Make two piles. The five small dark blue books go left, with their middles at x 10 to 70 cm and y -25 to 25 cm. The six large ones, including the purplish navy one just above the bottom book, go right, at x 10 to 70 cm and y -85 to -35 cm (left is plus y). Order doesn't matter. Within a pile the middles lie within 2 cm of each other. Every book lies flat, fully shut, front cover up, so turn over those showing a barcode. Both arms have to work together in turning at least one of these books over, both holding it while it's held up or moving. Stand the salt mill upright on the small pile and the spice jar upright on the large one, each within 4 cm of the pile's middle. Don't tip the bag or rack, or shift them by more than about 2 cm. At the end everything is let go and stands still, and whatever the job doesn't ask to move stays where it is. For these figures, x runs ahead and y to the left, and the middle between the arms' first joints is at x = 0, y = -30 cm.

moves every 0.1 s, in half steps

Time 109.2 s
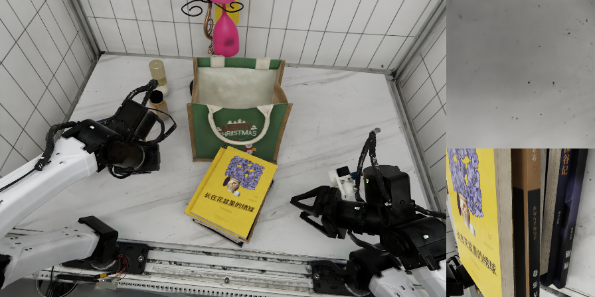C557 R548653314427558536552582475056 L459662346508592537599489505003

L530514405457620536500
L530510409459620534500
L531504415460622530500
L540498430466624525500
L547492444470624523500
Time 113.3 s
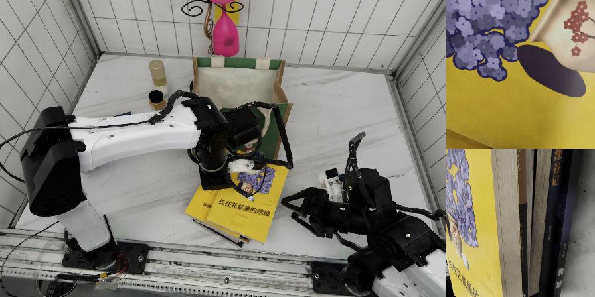C557 R544660317428559537553581475056 L502660332507600499518498402000

R465508531507506505500 L486368497491500465500
R466504523502502504500 L479342486491504449500
R469500513498498502500 L476322480495506440500
R481494510 L468314477504508435500
R487492507 L466312475510508435500
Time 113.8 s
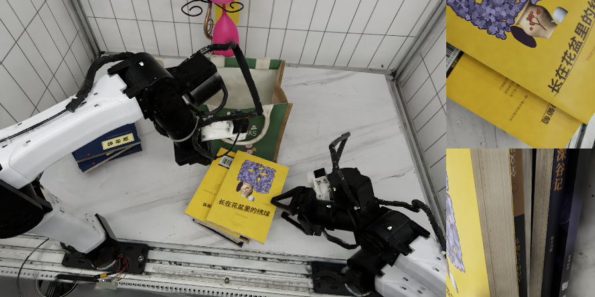C557 R539664319428560535554580473056 L498634331534594496519490402000

R491488507504500504500 L461328471517508440500
R492488505 L461342473521508444500
R492490503 L467376473522506458500
R494492503 L472402476521504468500
R494492503 L485438485516504480500
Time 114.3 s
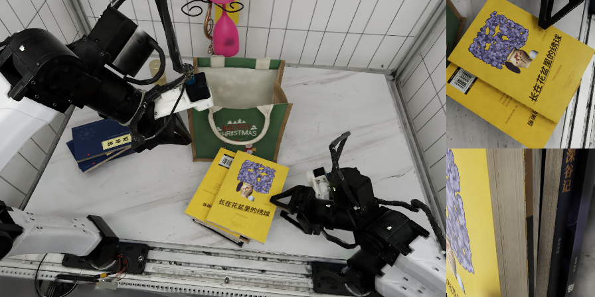C557 R539663319427559536553581474056 L490606326562578506516495401000

R496494502 L493462495511504487500
R498494500 L498476502507502491500
R498496500 L500478504507502491500
L501478506509502491500
R500496502 L501478506509502491500
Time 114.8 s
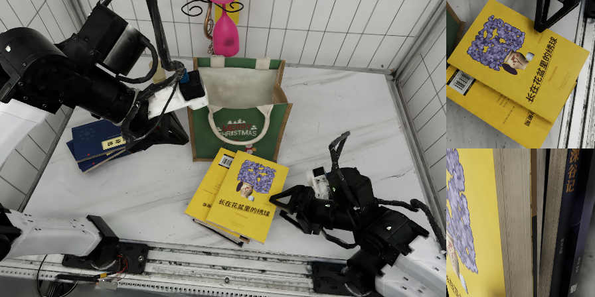C557 R538663319427558536553581475056 L489605326563577506515495401000

R500496502 L501480506509502493500
R500496502 L502482504507502493500
R500496502 L502486502506502495500
R500496502 L502492502
R500496502 L500496502
